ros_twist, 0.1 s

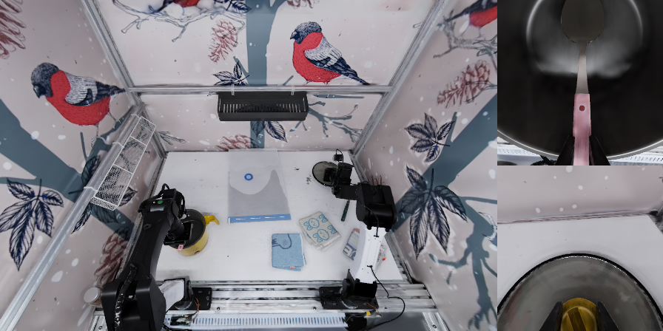R 581 -379 41, 88 -10 -46, -11 -99 0, 27. L 167 318 126, -6 0 -100, 7 -100 -1, 15. Camera -98 64 897, 64 0 -77, -1 -100 0

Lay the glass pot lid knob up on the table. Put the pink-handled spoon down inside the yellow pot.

right_twist: {linear: {x: 0.000, y: 0.005, z: -0.001}, angular: {x: -0.08, y: 0.00, z: 0.00}}
right_gripper: {position: 0.000}
left_twist: {linear: {x: -0.013, y: 0.010, z: -0.001}, angular: {x: 0.06, y: 0.08, z: 0.01}}
left_gripper: {position: 0.000}
